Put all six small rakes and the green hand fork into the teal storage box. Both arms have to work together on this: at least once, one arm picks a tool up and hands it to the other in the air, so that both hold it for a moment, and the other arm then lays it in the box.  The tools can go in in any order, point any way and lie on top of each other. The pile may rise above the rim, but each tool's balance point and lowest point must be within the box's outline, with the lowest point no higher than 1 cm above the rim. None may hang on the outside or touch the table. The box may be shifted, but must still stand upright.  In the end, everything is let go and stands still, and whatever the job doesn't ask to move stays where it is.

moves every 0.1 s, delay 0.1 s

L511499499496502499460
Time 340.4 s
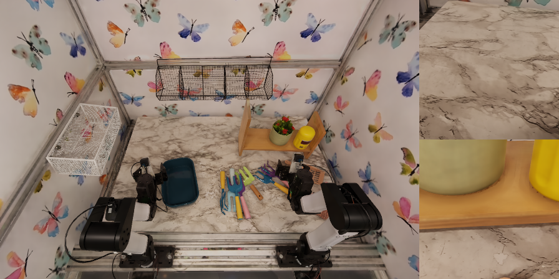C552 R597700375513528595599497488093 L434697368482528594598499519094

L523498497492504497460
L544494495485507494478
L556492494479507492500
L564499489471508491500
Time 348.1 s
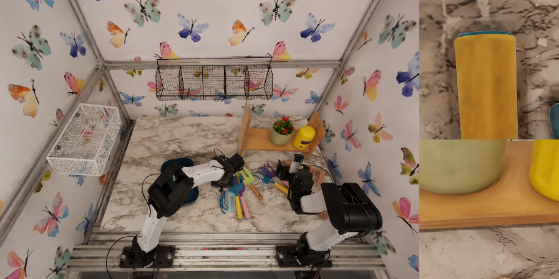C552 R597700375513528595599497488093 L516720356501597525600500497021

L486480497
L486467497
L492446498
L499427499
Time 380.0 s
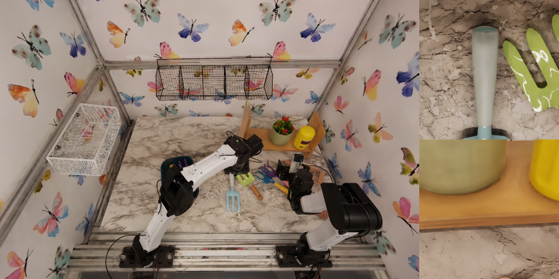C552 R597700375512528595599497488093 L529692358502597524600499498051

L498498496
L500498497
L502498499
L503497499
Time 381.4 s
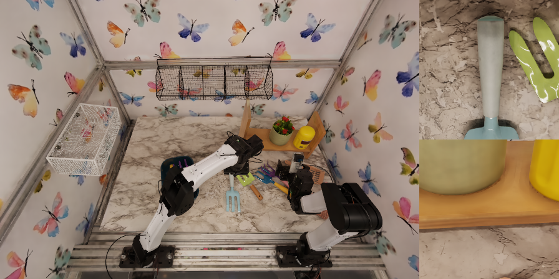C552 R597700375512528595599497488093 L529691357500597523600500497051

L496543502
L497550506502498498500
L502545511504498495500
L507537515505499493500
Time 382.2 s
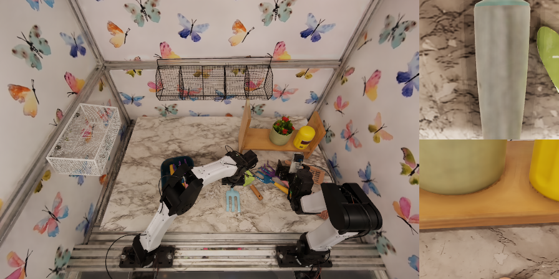C552 R597700375512528595599497488093 L528717357499598521600502496051

L498514509
L497508508
L497504507
L496503505
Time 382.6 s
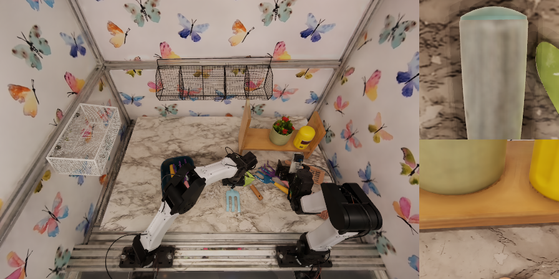C552 R597700375512528595599497488093 L529720358500598522600500497051

L495504504
L495504504
L495503504
L497501503
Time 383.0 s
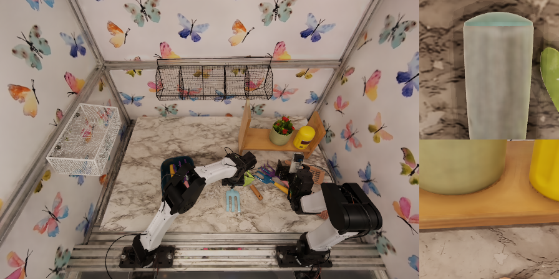C552 R597700375512528595599497488093 L528721359500598522600500498051

hold
hold
hold
hold
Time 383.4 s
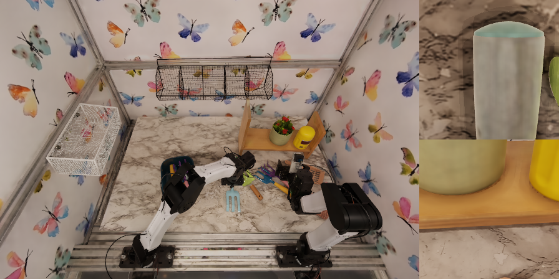C552 R597700375512528595599497488093 L528721359500597522600500498051

R493499492495497500460 L502499500500500500460
R486497485490493499460 L504498499500500500460
R474495470480487499478 L504498500500500500467
R462499458471482498500 L504498500500500500479
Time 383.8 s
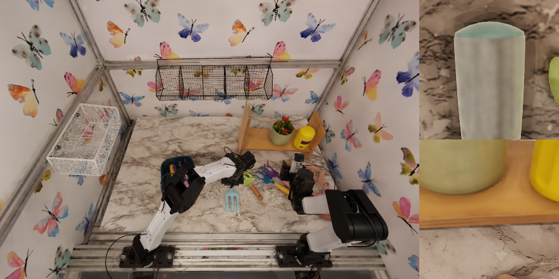C552 R595696372509530595600497491053 L528721359500597522600500498021

R455509448461478497500 L504486500501500500479
R453520441454477496500 L504474500501500500479
R455529434449476492500 L504456501
R456530427448475489500 L503442501
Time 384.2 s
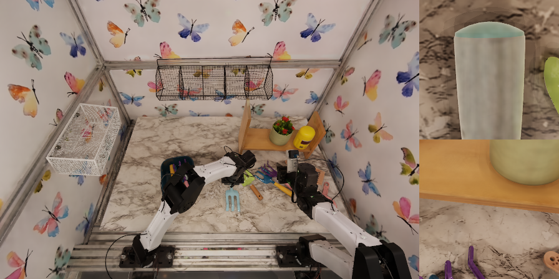C552 R579689361490554583599496515053 L528718360500597522600500498021

R460524425451476487500 L497424500
R464517426454476486500 L489411498
R474515435461481487500 L460426498499497500490
R484513445468485488500 L432445500498493500490
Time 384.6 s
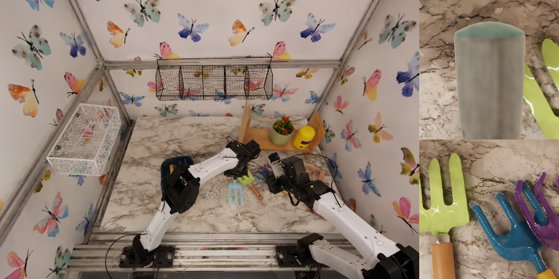C552 R564690345479583551591497542053 L529699362502597524600498498021

R496511460478492492500 L409469502496490501490
R502507474486497495500 L408483507496490500490
R504503484492499497500 L417490509498492498490
R502501490495500498500 L424491510500494496490
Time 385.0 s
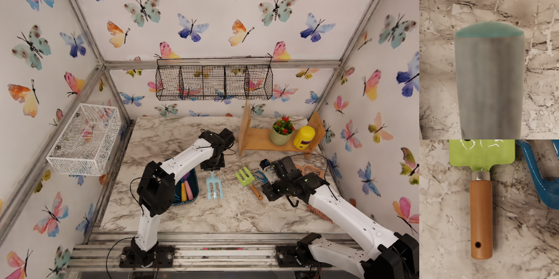C552 R563693336481591536587499549053 L496695363493598516599505513021

R500499493496500499500 L429489511502495495490
R500498494 L430488513502495495490
R500498496 L444488512503497495490
R500500497 L457489509503499496490
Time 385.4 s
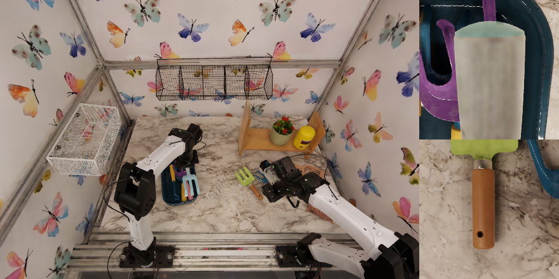C552 R563693335482592534587499549053 L469695367493599513597504524021

R500500498 L481489505503502496490
L496488503504503497490
L505487502504503497490
L506487501504502497490
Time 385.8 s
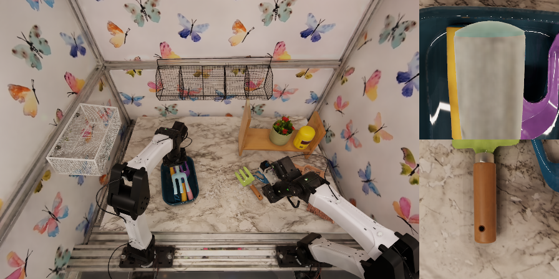C552 R563693334482593533587499549053 L463696369493599512597503524021

L505487500504502497490
L505487500504502497490
L504488500503501497490
L503492500
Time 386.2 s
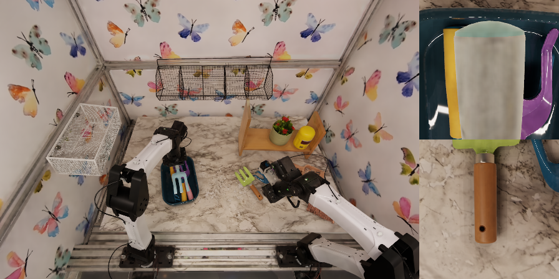C552 R563693334482593532587500549053 L464693369496599515597501523021

L502498500
hold
hold
hold
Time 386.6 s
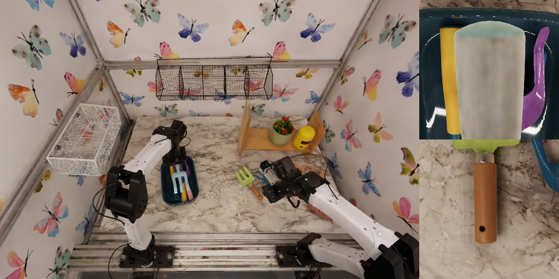C552 R563693334482593532587500549053 L464693368497599515597500523021

R496510506 L495509499501496501490
R492521512 L489519497501491501490
R485539522 L483530495501487501490
R481554527 L479533497502484501490
R483555525 L482527503503486501490
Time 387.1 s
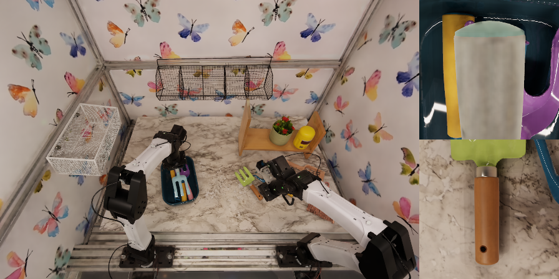C552 R559703339483594530587500549053 L462701365496599512596501529021

R486549523504500502500 L486521507505489501490
R490535519506500503500 L491515509505494501490
R492529515506500503500 L491516506504497501490
R495523511505500502500 L489513505503500502490
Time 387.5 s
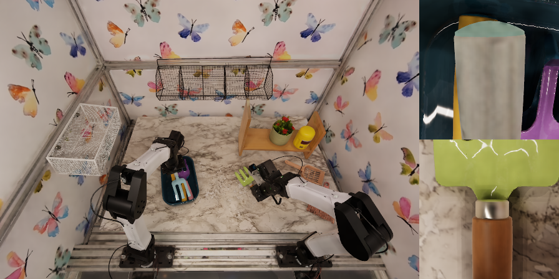C552 R556717344483594530587500549053 L460706366496599515594499534021

R497521508503500501500 L487511503502503502490
R499515504 L486509504503505502490
R501510501 L486509505503507502490
R502506498 L489507505503505502490
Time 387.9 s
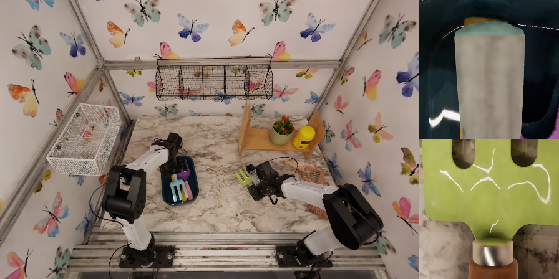C552 R554720347481593533587500549053 L458708365496599515595499531021

R504506495 L491507505502503502490
R504507494 L492506503
R505507494 L492506503
R504506495 L492506503
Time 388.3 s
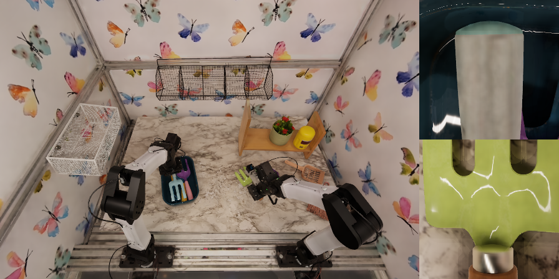C552 R555721347481593533587500549053 L458709365497599516596499527021

R502503497 L492506503
R501501499 L493505502
R501501500 L495504502
L496503501
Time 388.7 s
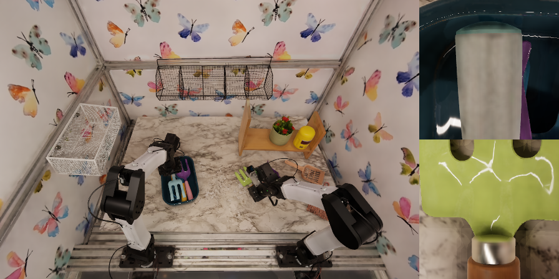C552 R555722346482593533587500549053 L457709366497599517596498528021

L497503501
L497502501
L497502501
L498502500
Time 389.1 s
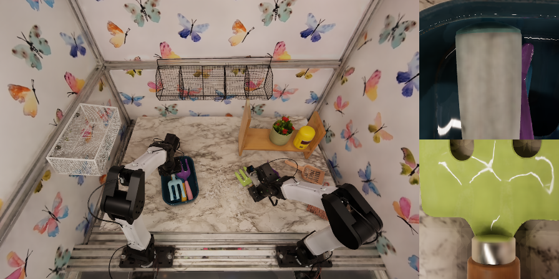C552 R555722346482593533587500549053 L456710366496598517596499528021

L498502500
hold
hold
hold
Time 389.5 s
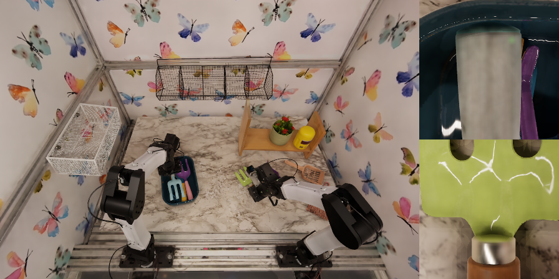C552 R555722346482593533587500549053 L456710366495598517596500528021

hold
hold
R500500500500500500460 L500501500500500500514
R500499500500500500460 L501501500500500500513
R500499500500500500467 L501487499500500500511
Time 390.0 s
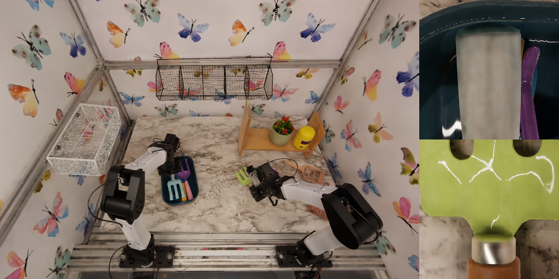C552 R555722346482593533587500549022 L455710367494598519596501528033

R500499500500500500479 L504471495
R500487500500500500479 L497447485500501498527
R500476500500500500479 L489428477502501498527
R500457501 L470436456506502499514
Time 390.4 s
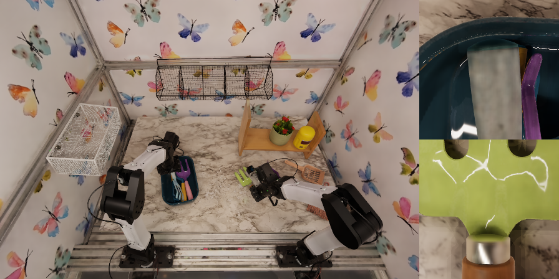C552 R556722345483594531587500549022 L453702366493598520596501528059

R498441504 L455456440508504500500
R493423505503500502490 L447480427507505502500
R491417500 L448492430507507502500
R467437494498503502490 L462493448508509501500
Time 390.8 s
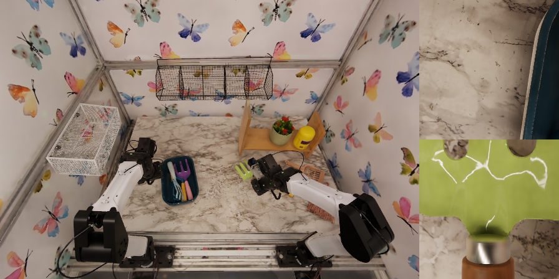C552 R553701349480592535587500550022 L433692346488595529595503532059

R445460489496507503490 L475492463509511500500
R429486487494510503490 L494492483506512498500
R425498491494514504490 L506494495504511496500
R425497499497517505490 L513495501503509495500
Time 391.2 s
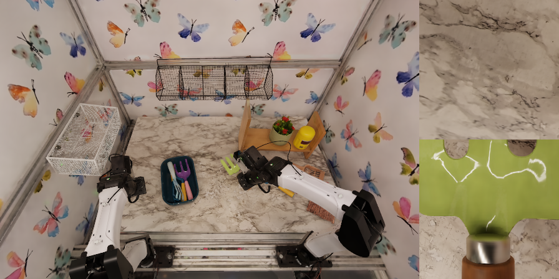C552 R530694345478593530586504551022 L423691336485593534596505528059

R422491504500519507490 L513495502503506495500
R419488506501518508490 L511495501503504495500
R419488506501518508490 L511495501503503495500
R420490504500517508490 L510495500502503496500
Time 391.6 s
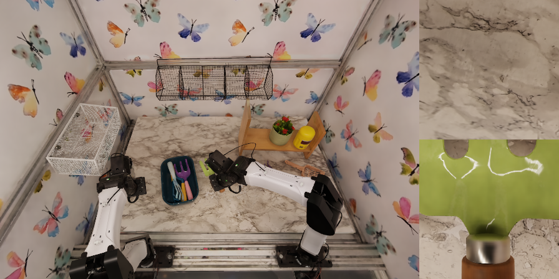C552 R502694345476592530591510541022 L425691337488593535597503524059

R421491503500517507490 L507496500502502497500
R430495502500516506490 L505498499
R439497501499515505490 L503499499
R464509500499512502490 L501500498
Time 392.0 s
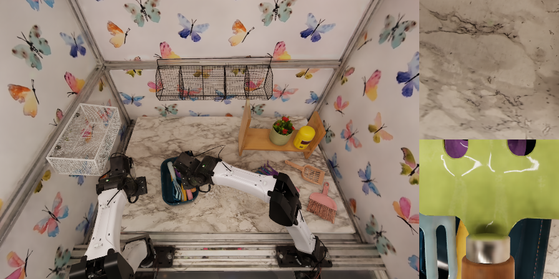C552 R475694345472590532593518531022 L426690337491592538597500523059

R484520501500510500490
R501529501501507498490
R503533503502505499490
R500533504503504501490
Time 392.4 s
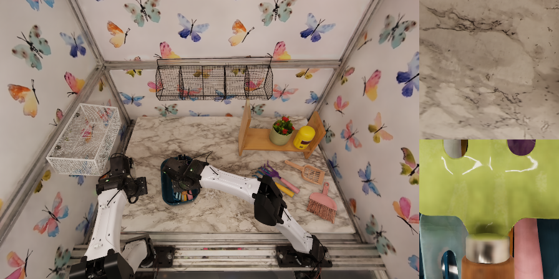C552 R472704344476592530595516526022 L426690337491593537597500523059

R497526506504504503490
R494517508505503505490
R494512509505503505490
R494505509505503504490
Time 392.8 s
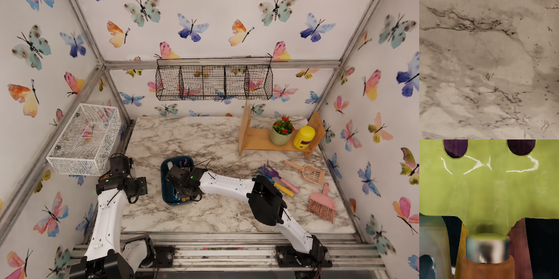C552 R473713344475592531595517525022 L426690337491593537597500523059

R498501507504503502490
R500501506503503501490
R502501505502503500490
R503501504502503499490
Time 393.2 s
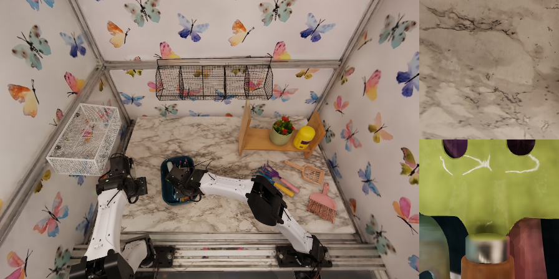C552 R471713344473591532595519525022 L426690337491593537597500523059

R503501504502503499490
R503501504502503499490
R504501504
R503501503
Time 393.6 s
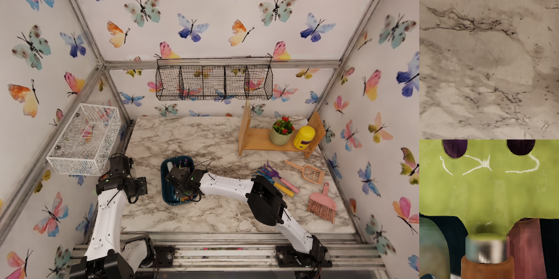C552 R471713345473590534595519524022 L426690337491593537597500523059

R503501501
R503501500
R502501500
R502501500
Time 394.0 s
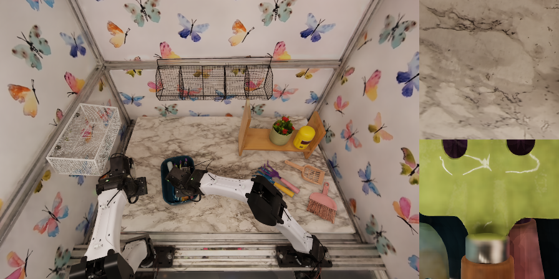C552 R472713346474590535595519523022 L426690337491593537597500523059

R502501499
R501501499
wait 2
R501500499499499500514
R501501499499499500513
R500501499499499500512
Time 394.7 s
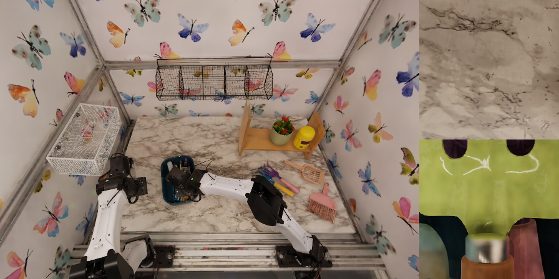C552 R471713346473589536595520523034 L426690337491593537597500523059

R503502497
R503502498
R503502498
R503489497
R503476496
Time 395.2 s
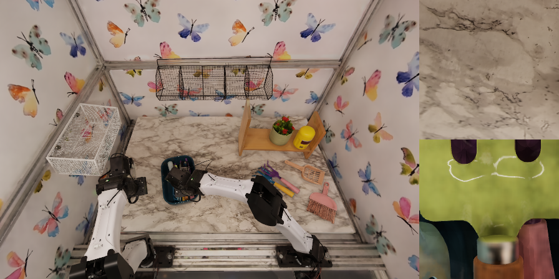C552 R471713346473589536595520523034 L426690337491593537597500523059

R510453495
R514430495
R532428500501496502518
R551432504501493502518
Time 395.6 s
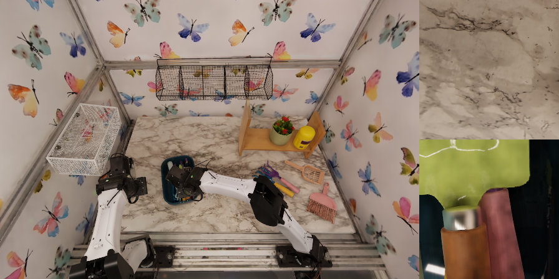C552 R478705343481593532596512524043 L426690337491593537597500523059

R569452507500490500510
R574471508499489497500
R570484506499486497500
R565486504499485498500
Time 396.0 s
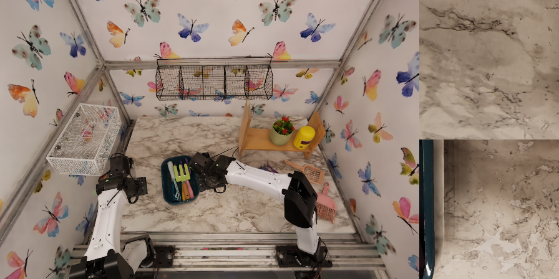C552 R507697345488596527596504528052 L426690337491593537597500523059

R563484504500484500500
R563481506501484500500
R564482507501483501500
R565484507502483501500
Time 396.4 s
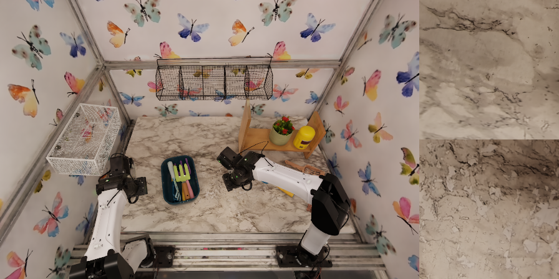C552 R534696345493598521593498537052 L426690337491593537597500523059

R566486506502482503500
R565487506503481504500
R564487507504479506500
R564488508504478506500
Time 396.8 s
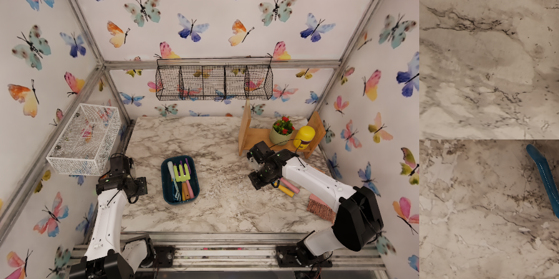C552 R562695345494598518590497544052 L426690337491593537597500523059

R564489508504477506500
R564489508505476505500
R562490508505476505500
R561490508506475505500
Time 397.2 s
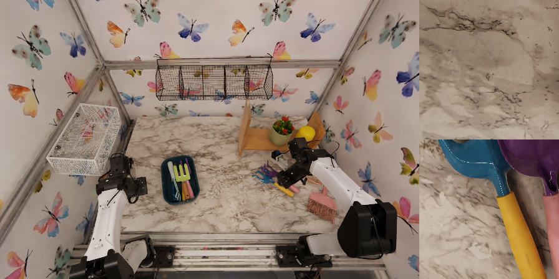C552 R589695346491599514585501553052 L426690337491593537597500523059

R547489510507477505500
R536489513507479504500
R515488515508483504500
R502488514508487504500
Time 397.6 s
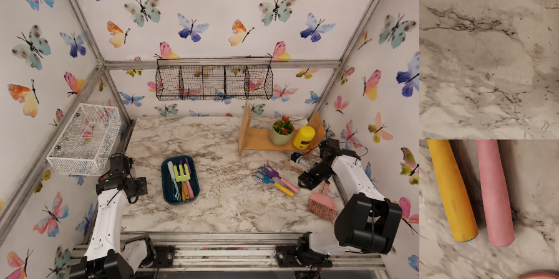C552 R605696345487599511577503564052 L426690337491593537597500523059

R495488513508491503500
R495488513507494503500
R496488514507496503500
R496488514507497503500
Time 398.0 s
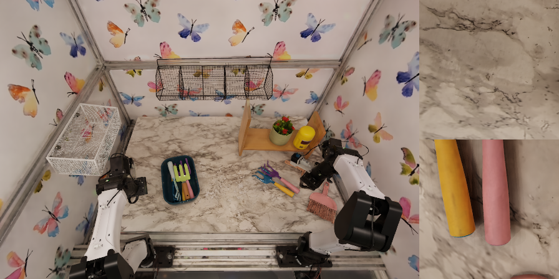C552 R604695345485598511572503569052 L426690337491593537597500523059

R497491512506498503500
R498495508504499502500
R499498505
R501499504
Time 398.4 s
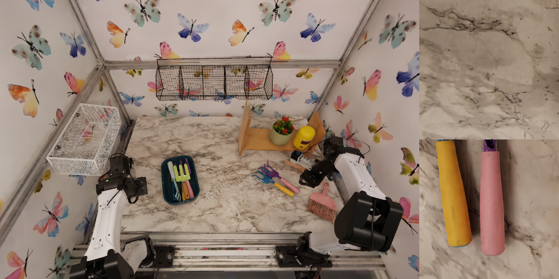C552 R603693347482597515571502570052 L426690337491593537597500523059

R501499503
R501499502
R501500501
R501500501
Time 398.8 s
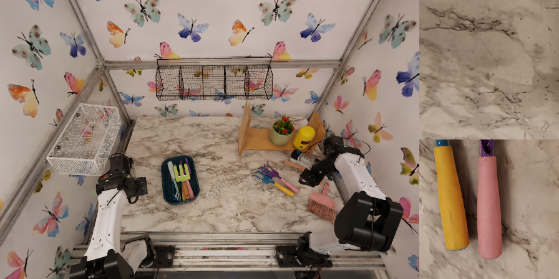C552 R603693348482597516571501571052 L426690337491593537597500523059

hold
hold
hold
R501509501500500500490
R502518502500500499490
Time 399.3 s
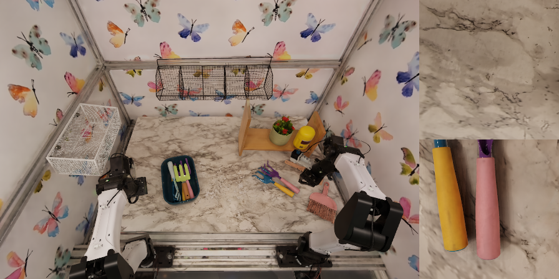C552 R603693349482597517571501571048 L426690337491593537597500523059

R502535503499498500494
R501549502498497500500
R501549502499497500500
R500543505
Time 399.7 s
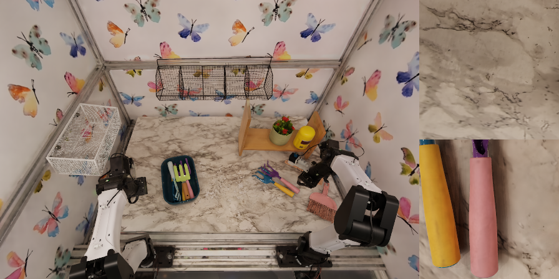C552 R604705349481597514570503571043 L426690337491593537597500523059

R500534507503498499500
R499530506503498499500
R499521503
R498513501
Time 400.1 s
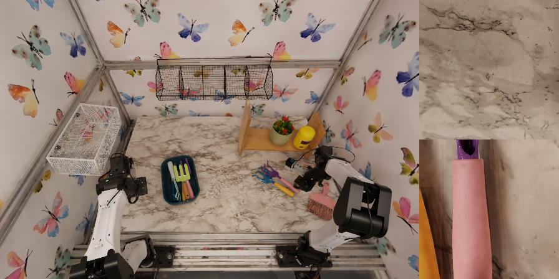C552 R604714351482597516570501571043 L426690337491593537597500523059

R498507499
R497506496
R496506494
R496506493
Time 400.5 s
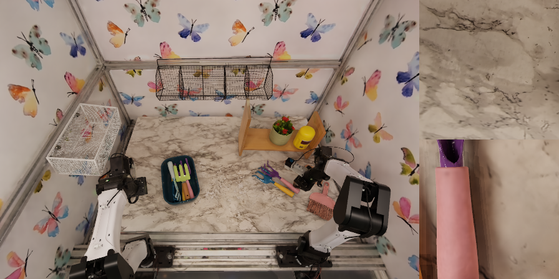C552 R605714352483597518570499572043 L426690337491593537597500523059

R496505494
R498503496
R499502498
hold
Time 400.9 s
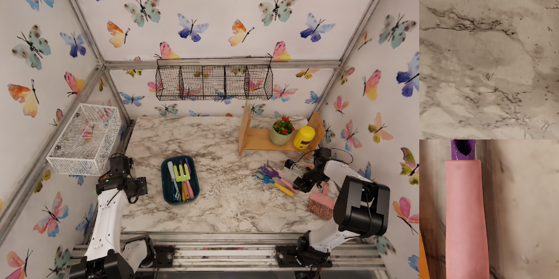C552 R604715351482597516569501572043 L426690337491593537597500523059

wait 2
R499504500
R498509500
R497512500
R497513501
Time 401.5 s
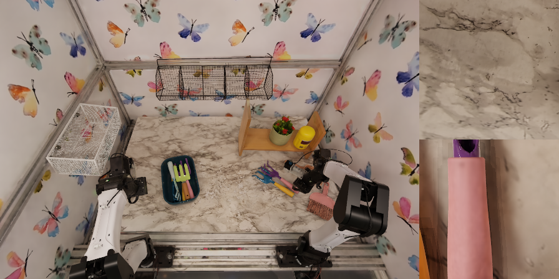C552 R604718350482597515569502572043 L426690337491593537597500523059

R497512503
R497512504
R498508504
R499503503
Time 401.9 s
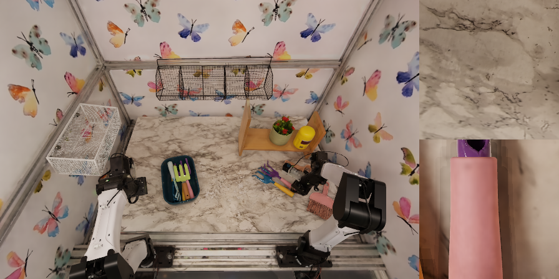C552 R603722350482597515568502573043 L426690337491593537597500523059

R499500503
R499499502
R499499502
hold
